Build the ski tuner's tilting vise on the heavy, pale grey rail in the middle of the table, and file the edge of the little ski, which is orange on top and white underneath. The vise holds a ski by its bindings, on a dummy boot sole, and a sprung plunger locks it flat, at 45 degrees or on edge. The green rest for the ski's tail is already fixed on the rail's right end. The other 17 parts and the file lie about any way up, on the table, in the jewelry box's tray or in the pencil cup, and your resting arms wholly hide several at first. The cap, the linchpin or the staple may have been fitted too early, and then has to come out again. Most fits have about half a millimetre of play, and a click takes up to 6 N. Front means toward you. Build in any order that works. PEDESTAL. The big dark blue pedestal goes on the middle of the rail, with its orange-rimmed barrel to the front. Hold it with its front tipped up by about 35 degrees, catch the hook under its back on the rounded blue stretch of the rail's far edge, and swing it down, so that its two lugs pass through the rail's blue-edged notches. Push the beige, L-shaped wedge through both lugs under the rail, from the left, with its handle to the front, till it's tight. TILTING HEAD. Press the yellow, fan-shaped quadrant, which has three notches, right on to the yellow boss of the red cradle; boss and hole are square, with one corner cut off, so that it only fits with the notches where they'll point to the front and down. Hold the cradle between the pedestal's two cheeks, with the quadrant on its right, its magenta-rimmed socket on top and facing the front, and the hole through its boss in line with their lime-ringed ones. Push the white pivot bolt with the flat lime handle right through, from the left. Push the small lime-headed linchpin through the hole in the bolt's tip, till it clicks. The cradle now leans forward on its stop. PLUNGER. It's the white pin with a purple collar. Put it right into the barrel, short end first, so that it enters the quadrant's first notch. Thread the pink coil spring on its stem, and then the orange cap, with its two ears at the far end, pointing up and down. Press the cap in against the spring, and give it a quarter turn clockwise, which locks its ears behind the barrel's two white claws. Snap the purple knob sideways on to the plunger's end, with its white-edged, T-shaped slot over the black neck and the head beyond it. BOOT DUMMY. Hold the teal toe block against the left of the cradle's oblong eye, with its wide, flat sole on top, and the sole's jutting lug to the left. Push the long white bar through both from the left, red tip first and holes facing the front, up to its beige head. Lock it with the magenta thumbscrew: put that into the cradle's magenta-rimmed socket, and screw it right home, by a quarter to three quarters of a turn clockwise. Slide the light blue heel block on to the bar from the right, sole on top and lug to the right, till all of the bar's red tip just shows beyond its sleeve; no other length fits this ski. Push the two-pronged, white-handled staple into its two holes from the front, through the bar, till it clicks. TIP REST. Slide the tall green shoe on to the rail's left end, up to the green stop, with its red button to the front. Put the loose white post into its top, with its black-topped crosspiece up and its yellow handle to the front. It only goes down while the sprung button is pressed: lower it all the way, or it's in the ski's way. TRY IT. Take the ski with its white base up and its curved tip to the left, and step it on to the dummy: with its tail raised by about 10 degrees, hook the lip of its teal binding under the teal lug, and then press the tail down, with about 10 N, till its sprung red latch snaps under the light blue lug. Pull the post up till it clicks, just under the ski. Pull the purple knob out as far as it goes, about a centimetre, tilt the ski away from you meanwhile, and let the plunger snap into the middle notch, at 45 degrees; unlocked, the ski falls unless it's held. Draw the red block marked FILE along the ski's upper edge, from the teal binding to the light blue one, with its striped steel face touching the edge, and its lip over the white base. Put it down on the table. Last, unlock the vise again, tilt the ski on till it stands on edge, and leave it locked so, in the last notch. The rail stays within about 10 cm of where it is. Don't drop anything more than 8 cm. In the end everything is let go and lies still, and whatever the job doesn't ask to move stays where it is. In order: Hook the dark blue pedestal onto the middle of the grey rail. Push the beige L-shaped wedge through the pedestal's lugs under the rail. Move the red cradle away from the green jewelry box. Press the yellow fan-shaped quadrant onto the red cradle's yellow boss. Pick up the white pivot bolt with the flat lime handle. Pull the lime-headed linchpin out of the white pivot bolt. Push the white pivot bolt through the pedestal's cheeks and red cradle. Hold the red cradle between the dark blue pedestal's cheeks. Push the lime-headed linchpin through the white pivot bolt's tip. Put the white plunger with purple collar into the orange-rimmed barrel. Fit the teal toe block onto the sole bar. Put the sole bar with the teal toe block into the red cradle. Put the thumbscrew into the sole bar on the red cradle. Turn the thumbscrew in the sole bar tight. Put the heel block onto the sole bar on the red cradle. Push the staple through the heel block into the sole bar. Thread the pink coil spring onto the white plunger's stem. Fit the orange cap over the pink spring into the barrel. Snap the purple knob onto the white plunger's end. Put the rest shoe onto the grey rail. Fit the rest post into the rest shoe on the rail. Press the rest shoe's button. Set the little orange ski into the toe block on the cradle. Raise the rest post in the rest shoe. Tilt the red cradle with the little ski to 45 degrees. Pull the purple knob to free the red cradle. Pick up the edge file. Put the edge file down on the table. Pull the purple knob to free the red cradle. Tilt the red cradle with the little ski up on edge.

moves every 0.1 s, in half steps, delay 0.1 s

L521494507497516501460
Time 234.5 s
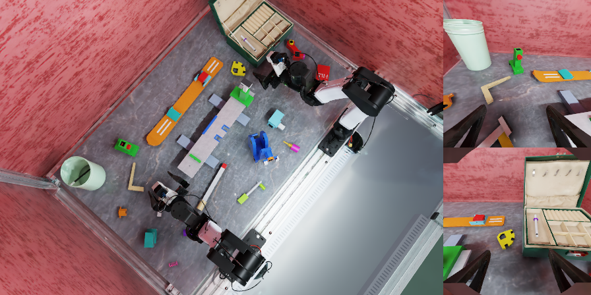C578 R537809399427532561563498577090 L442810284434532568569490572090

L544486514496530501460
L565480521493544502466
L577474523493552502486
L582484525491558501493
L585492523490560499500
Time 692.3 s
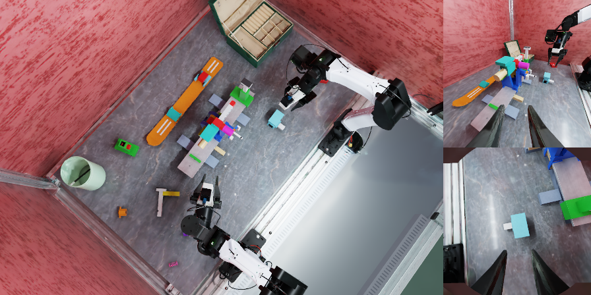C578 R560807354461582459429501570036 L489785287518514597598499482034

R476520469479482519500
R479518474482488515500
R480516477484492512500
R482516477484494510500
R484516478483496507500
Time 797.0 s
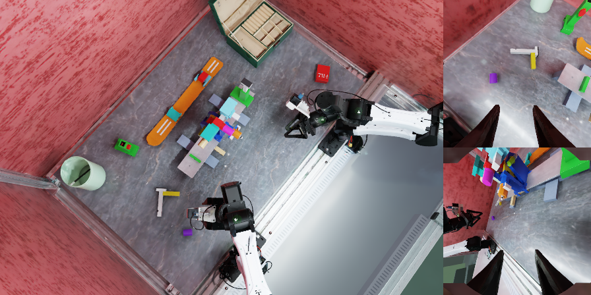C578 R556799328418551473524572565047 L481801255440580504499494600049

L481558460492498485500
L475566448492494485500
L483552463494500486500
L488548479497504489500
L489546488497506491500
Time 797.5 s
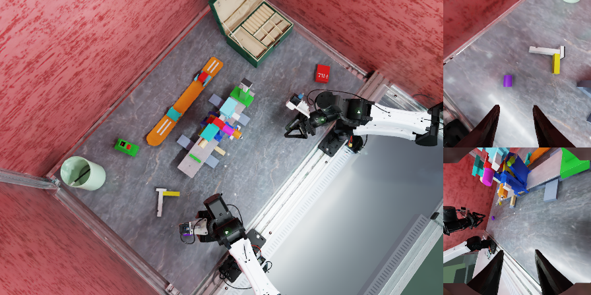C578 R556799328418551473524572565047 L476809246445584498491497600049

L492548485497504491500
L494542487499504491500
L492536491500504494500
L494532494500506494500
L495530496499506496500
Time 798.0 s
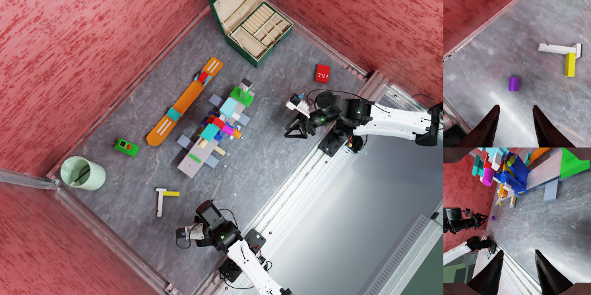C578 R556799328418551473524572565047 L474814241448586496489498599049

L497528497499504496500
L497528497499504496500
L496528494500502494500
L499526496500504494500
L502522501499504496500
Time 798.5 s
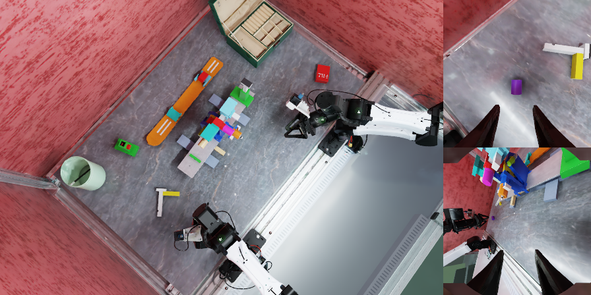C578 R556799328418551473524572565047 L473817240449586495488498599049

L503520503499506496500
L503516503
L504518501
L504518501
L504514501
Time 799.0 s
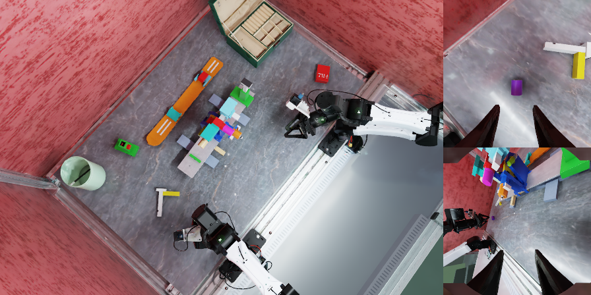C578 R556799328418551473524572565047 L473818240450587496489498599049

L501508503
hold
hold
hold
hold
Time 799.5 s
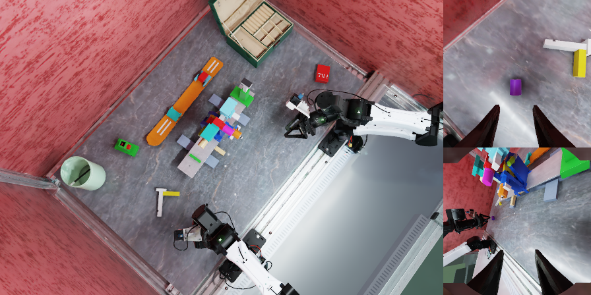C578 R556799328418551473524572565047 L473819240450587497490497600049

hold
L490518499
L482534498
L477542499
L477532507
L475520513505502504500
L477514514505502504500
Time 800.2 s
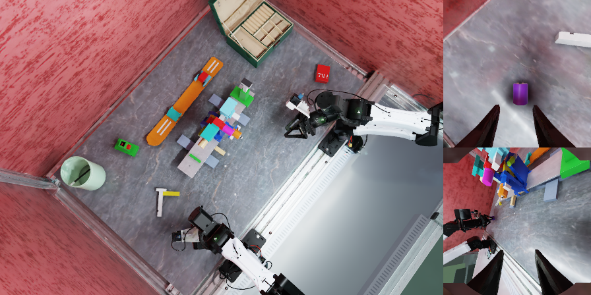C578 R556799328418551473524572565047 L471827239453588494489501599049

L480512510505502504500
L485508508
L487508506
L487510506
L488514505
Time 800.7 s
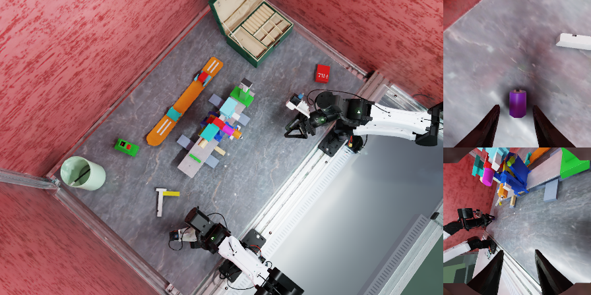C578 R556799328418551473524572565047 L469829239452588496489499599049

L488514505
L490506505
L492500506
L497500503
hold
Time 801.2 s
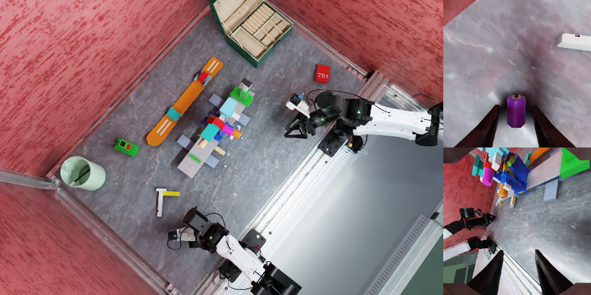C578 R556799328418551473524572565047 L467831240452587497490498599049

hold
hold
L500502500500500500460
L500502500500500500460
L500500500498500499470
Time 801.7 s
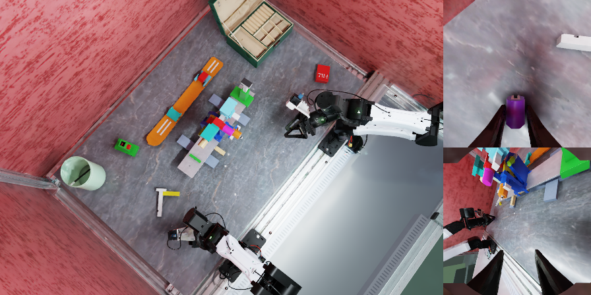C578 R556799328418551473524572565047 L467831240451587497490498599023

L500500500498500499477
L502500501498500499477
L503500499498500499477
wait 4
L504470501501500498490
L506440506501502498490
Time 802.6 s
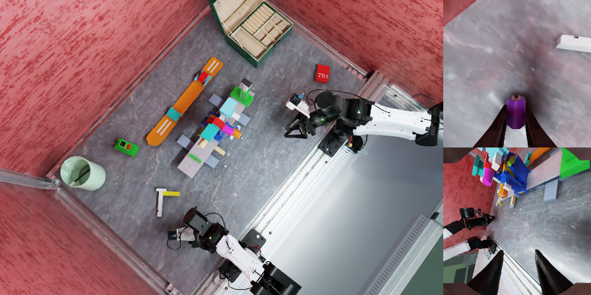C578 R556799328418551473524572565047 L467831240452588496490499599023

L517426531511508499490
L526428555521514499490
L533454548521512494490
L542468553524512491490
L544470565528512490490
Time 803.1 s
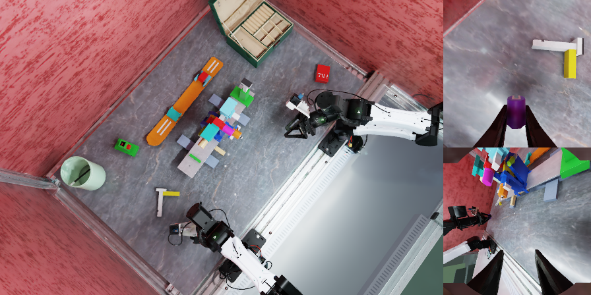C578 R556799328418551473524572565047 L472820247454588506498492600023

L543464575534514492490
L541460581536514493490
L541460582539514491490
L541460582538514493490
L540458584540514492490
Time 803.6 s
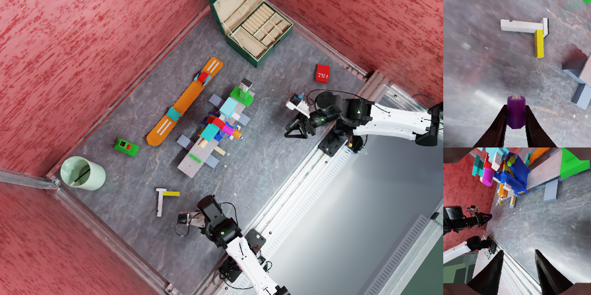C578 R556799328418551473524572565047 L481817259461589525509477597023

L540452591542514493490
L536448591544512493490
L536446598546514494490
L537444600548514494490
L536444598546514494490
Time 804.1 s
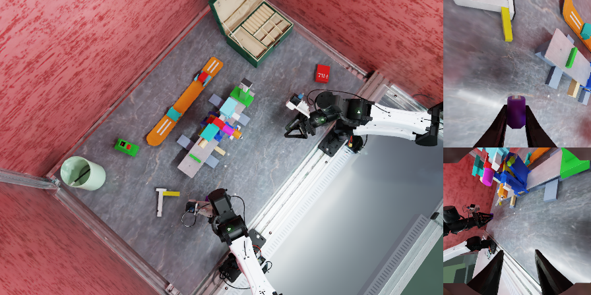C578 R556799328418551473524572565047 L490814272470585543517460590023

L539444601547516492490
L540442603547516492490
L539440601547516492490
L540436603549518493490
L542434604549518491490
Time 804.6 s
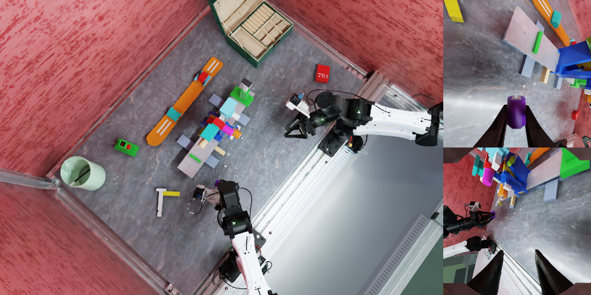C578 R556799328418551473524572565047 L499810286480577560523444580023

L543434602549518493490
L545432603549518491490
L547428603551520491490
L546428599551520491490
L547430595549518493490
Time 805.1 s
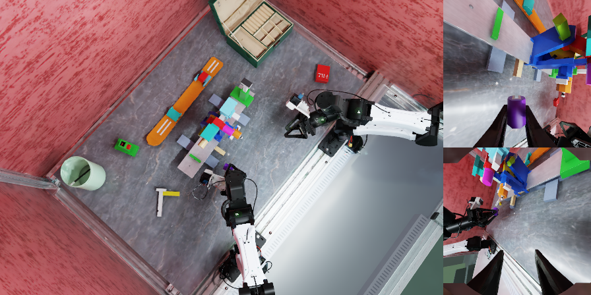C578 R556799328418551473524572565047 L507807300492566574528430566023

L541432587547516492490
L538436577542514493490
L530436569538512493490
L527436559535510495490
L523438552533510496490
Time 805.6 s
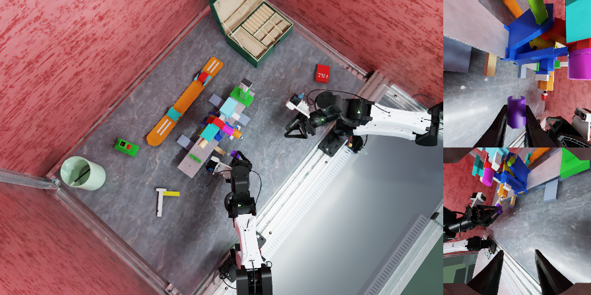C578 R556799328418551473524572565047 L513805310499557582529422555023

L521436547533510496490
L517436543530508497490
L518442542528508497490
L519448540526508498490
L519450540524506497490
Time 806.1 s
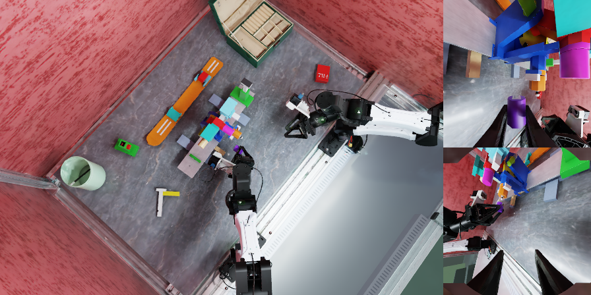C578 R556799328418551473524572565047 L515804314502552585530418550023

L517450537524506497490
L513446532523504499490
L508446528521504499490
L507446525521504499490
L507448523520504498490
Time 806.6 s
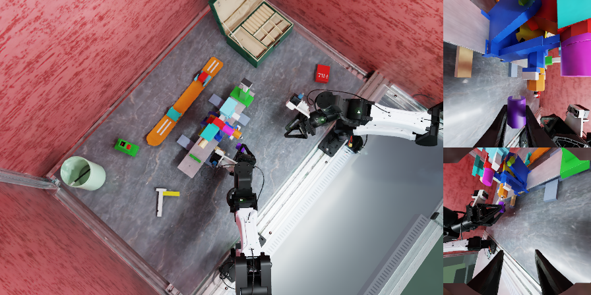C578 R556799328418551473524572565047 L516804316503551586530417548023

L505450523520504498490
L506456521517502499490
L504468514513502500490
L504482506508502501490
L502492501
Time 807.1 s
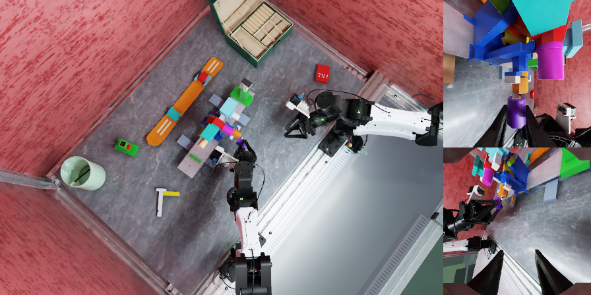C578 R556799328418551473524572565047 L517798319504544590530414541023

hold
hold
hold
hold
hold
L501504498
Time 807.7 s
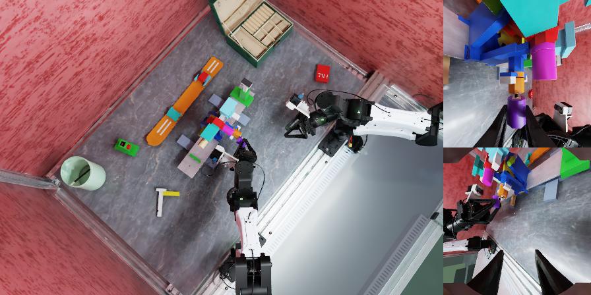C578 R556799328418551473524572565047 L517797319504543590530413540023

L501504498
L501506498
L499506497
L499506497
L499506497
L499506497
L499506497
L499506497
L501504498
L501504498
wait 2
L502504501
L501504503
L503506505
L504506506499500497490
L506506508
L505508510
L505508512
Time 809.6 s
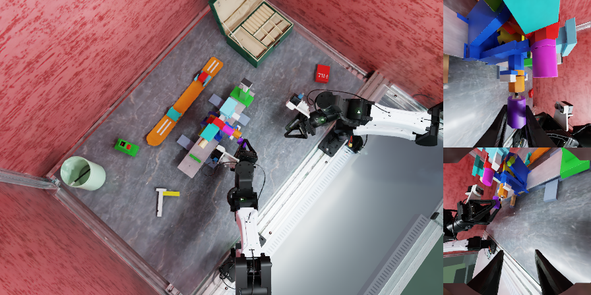C578 R556799328418551473524572565047 L518798319505544590531414540023

L505504512
L504502514
L506504514499498496490
L503504511
L503504509
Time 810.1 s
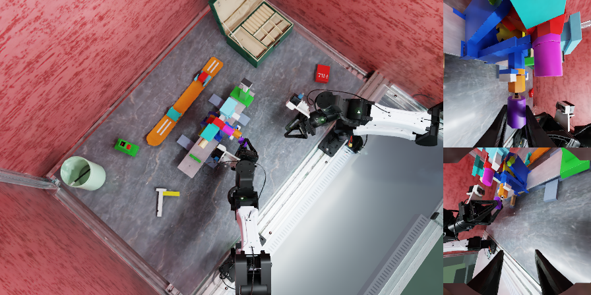C578 R556799328418551473524572565047 L519798320505543590530413539023

L503504509
L503504509
L503504509
L501504509
L501504509
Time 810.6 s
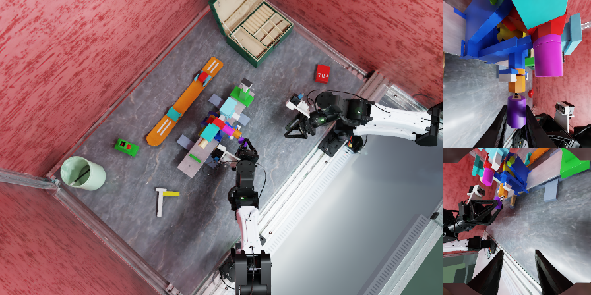C578 R556799328418551473524572565047 L519798320505543590530413540023

L501504509
L498504508
L492502506
L492502506502502501490
L494504506504504506490
L498502506504504506490
L503502505503504503490
L504500506497500497490
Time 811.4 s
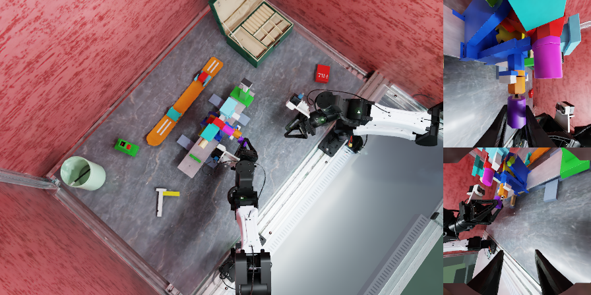C578 R556799328418551473524572565047 L518798320505542591531413539023

L504498506494496492490
L503498505493494489490
L505498504492494487490
L501498503494496492490
L500500500499500497490
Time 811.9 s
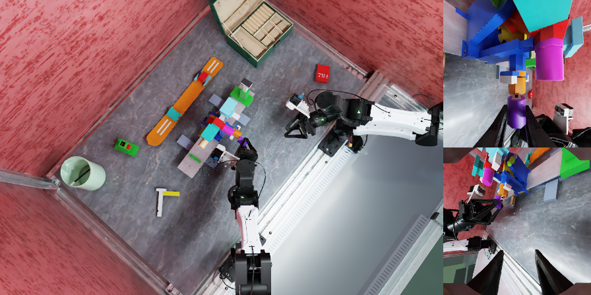C578 R556799328418551473524572565047 L518798320504544590527413541023

L500502500503504505490
L499506497505506510490
L498506499507508511490
L498506499506506508490
L502506501500504500490
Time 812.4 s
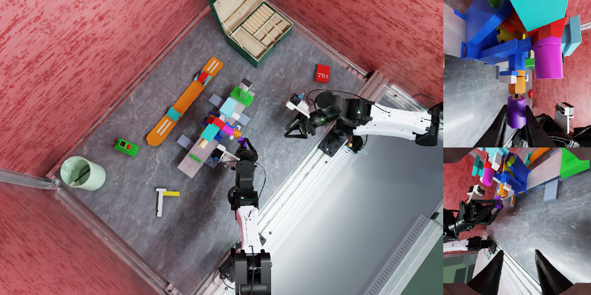C578 R556799328418551473524572565047 L518798320505542591531413539023

L503504503496500494490
L503502505492498491490
L501502504490494486490
L502502507494498492490
L504504506498502499490
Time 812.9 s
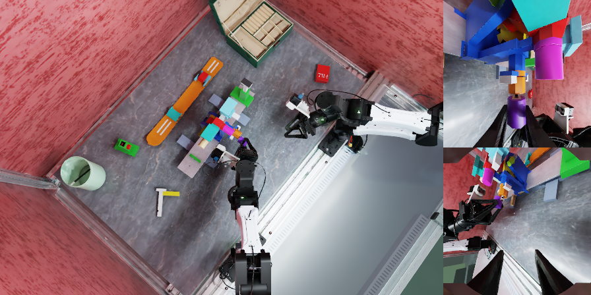C578 R556799328418551473524572565047 L518798320505543590527413540023

L504504506
L504504506
L504504506
L504504506
L504504506
L504504506
L504504506
L504504506
L499502504500500500490
L496500501
L496500501
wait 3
L497500501500498500490
L495498503502496501490
L489496503501494503490
L484494503503492503490
L482494505503492503490
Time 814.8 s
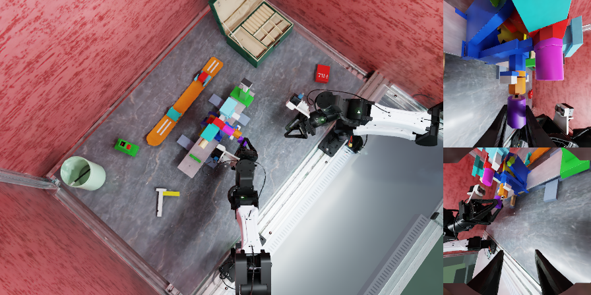C578 R556799328418551473524572565047 L518798320504543590528413540023

L480492504503492503490
L482494505503492503490
L484492505503492503490
L484494505503492503490
L486494506503492503490
L490496505502494501490
L494498504502496501490
L499500502500500500490
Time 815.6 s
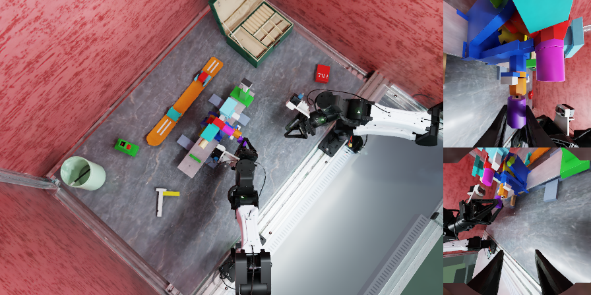C578 R556799328418551473524572565047 L518799320504543590528413541024

L504502501500502500490
L506504500
L506504502
L504504501
L503504499
L503504499
L503504499
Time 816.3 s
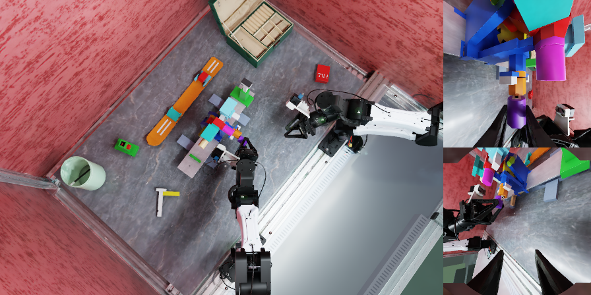C578 R556799328418551473524572565047 L518799321504543590528413540024

hold
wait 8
L502502501
L501504504
L503504505
L503504505
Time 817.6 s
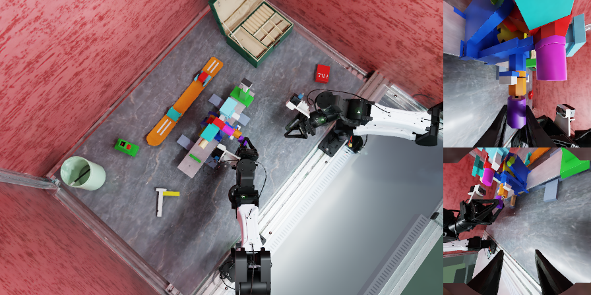C578 R556799328418551473524572565047 L519799321504543590529413540024

L503504505
L503504505
L501502504
L501502503
hold
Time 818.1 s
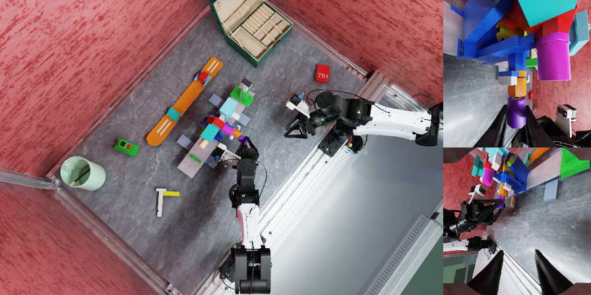C578 R556799328418551473524572565047 L519799322503543590529413540024

hold
hold
hold
hold
hold
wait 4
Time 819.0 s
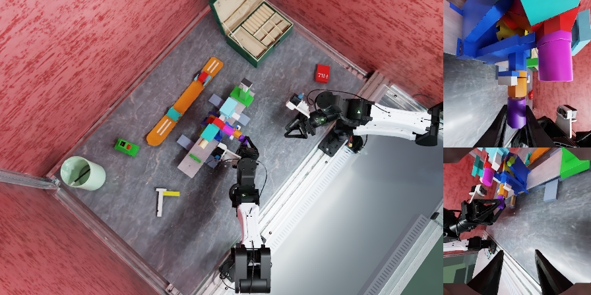C578 R556799328418551473524572565047 L519800322504543590528413540024

L501502503
L504504506502500501490
L506504508
L505504510
L511508504501502498490
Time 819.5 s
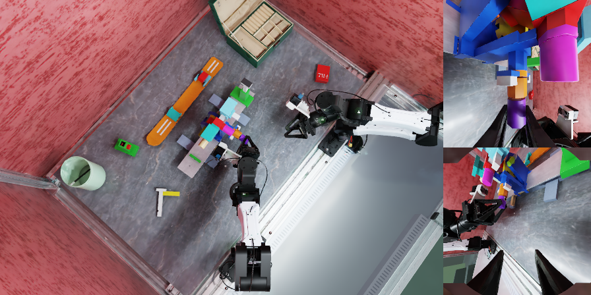C578 R556799328418551473524572565047 L520800323504543590529413540024

L518512502499506497490
L523516499497510497490
L523516499497512497490
L528518498495514496490
L534522498496516494490
L539524496494518494490
L544528495492520493490
L546530494492522493490
L544528493492522493490
L544528495492522493490
L544528493492522493490
L544528493492522493490
L544528493492522493490
L544528493492522493490
L544528493492522493490
L544528493492522493490
L520514498497510497514
L493498502502498501512
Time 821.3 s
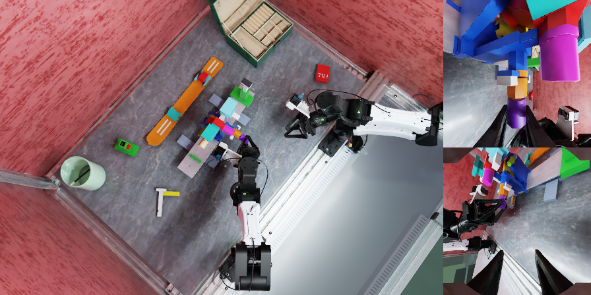C578 R556799328418551473524572565047 L520800323503543590528413541024

L493498502502498501510
L487484502506494502500
L489482503508496501500
L491482503508496501500
L488482505508496502500
L491482503508496502500
L491482503508496502500
L491482503508496502500
L492484504506496502500
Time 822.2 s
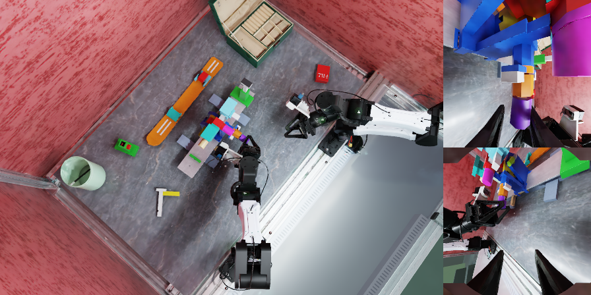C578 R556799328418551473524572565047 L521802323504545589528414542035

L495484503506498500500
L497488501
L497492501
hold
hold
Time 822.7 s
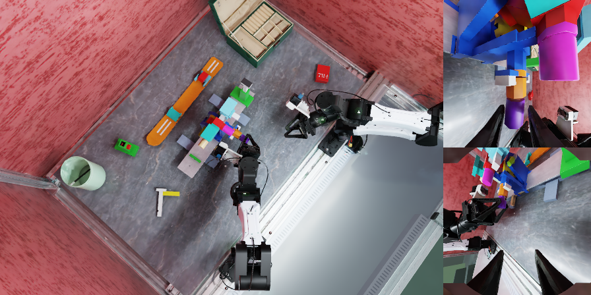C578 R556799328418551473524572565047 L520800323503542591528413540035

L503504499
L503504499
L503504499
L503504499
L503504499
L503504499
L503504499
L503504499
L501504498
L501504498
L501504498
L497490472497500501517
L490478446497500503517
L470470429491498508510
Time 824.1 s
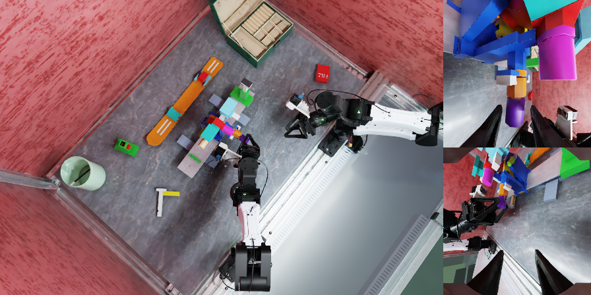C578 R556799328418551473524572565047 L519798320503542591528413540050

L454472428486496512500
L454496441479496514500
L454512441472498516500
L449510442469498519500
L439494440470496520500
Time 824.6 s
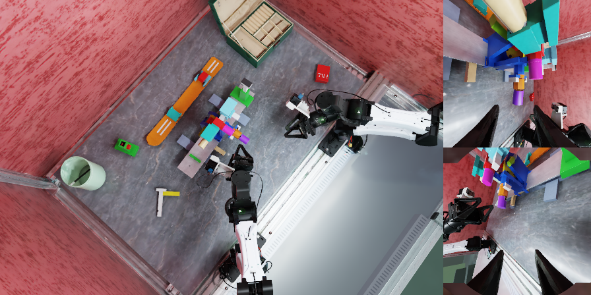C578 R556799328418551473524572565047 L509793308494548588531417547051

L460486460480500517500
L458490461478502516500
L451496457473502519500
L432488451472498521500
L457484463482502517500
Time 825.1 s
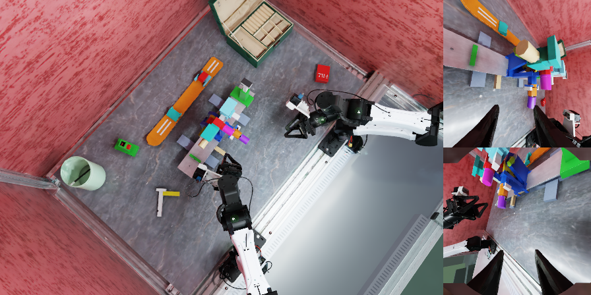C578 R556799328418551473524572565047 L496790300484557581535427559051

L458490468480502517500
L447496468475502517500
L424490467474498521500
L446492478480502517500
L450502486478504516500
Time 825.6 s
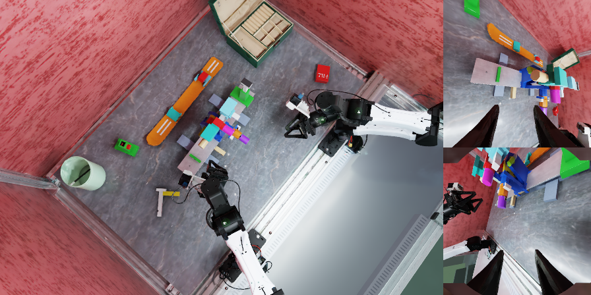C578 R556799328418551473524572565047 L483788294474563573539437568051

L442506492475502517500
L420504493474498521500
L441500496482500517500
L439502501482500517500
L429504506479498519500
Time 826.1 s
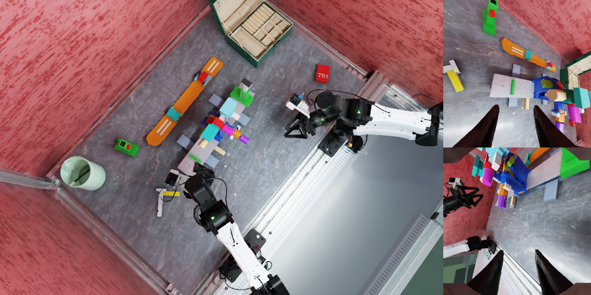C578 R556799328418551473524572565047 L472790293469569565542449575051

L410506511476496522500
L432504508482498517500
L431502511485498520500
L424502520485496520500
L406504531484494524500
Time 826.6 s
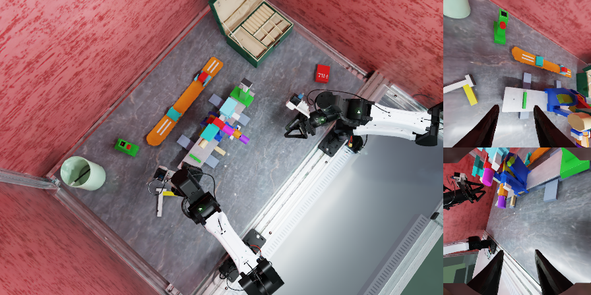C578 R556799328418551473524572565047 L460794295462574556544461581051

L425500524488496519500
L427502525489496522500
L422502527489496522500
L406508537486494523500
L426506527488494517500
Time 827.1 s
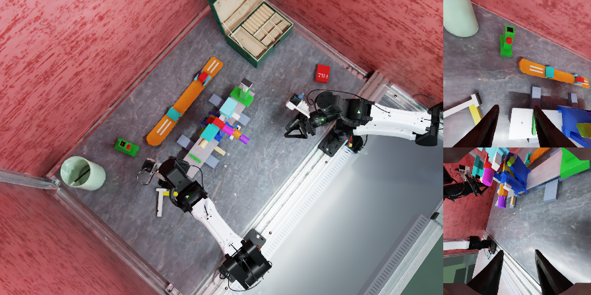C578 R556799328418551473524572565047 L446798300454575548544472585051

L428506527488494519500
L425506530488494519500
L409512540485494520500
L430512528488494517500
L431514526486494517500
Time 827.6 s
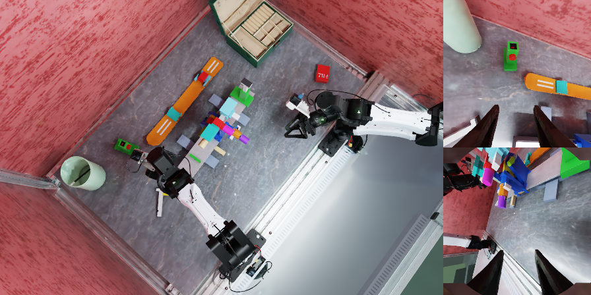C578 R556799328418551473524572565047 L434803307448574541544482588051

L430512528486494517500
L421514537488494519500
L433518527487494515500
L444518518487494513500
L449510515489494513500
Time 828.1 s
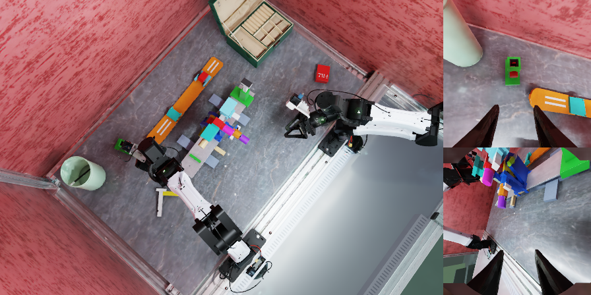C578 R556799328418551473524572565047 L424807312442573536543490590051

L453508514490494511500
L458510512491496510500
L463510511491496508500
L468512507491496508500
L469512505491496508500
